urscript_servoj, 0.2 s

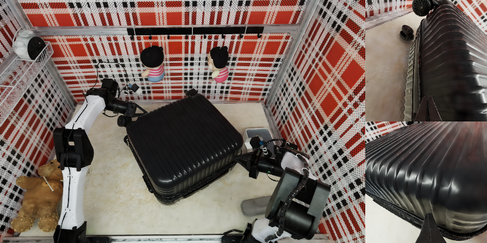R joints -30 87 49 -57 -71 -84, 280 -278 166, 45 83 -33, 83 -53 -19, 0. L joints -6 140 133 -62 59 28, 515 109 178, 10 -86 -49, -74 -40 55, 0. Camera -122 -67 885, 64 0 -77, -1 -100 -1
servoj([-0.5149, 1.5111, 0.8590, -1.0000, -1.2382, -1.4613]) # right
rq_move(255) # right
servoj([-0.1014, 2.4470, 2.3189, -1.0827, 1.0251, 0.4817]) # left
rq_move(255) # left

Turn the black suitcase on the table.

servoj([-0.4929, 1.4784, 0.8362, -0.9056, -1.2520, -1.3907]) # right
servoj([-0.1505, 2.4181, 2.2660, -1.1329, 1.0338, 0.4662]) # left
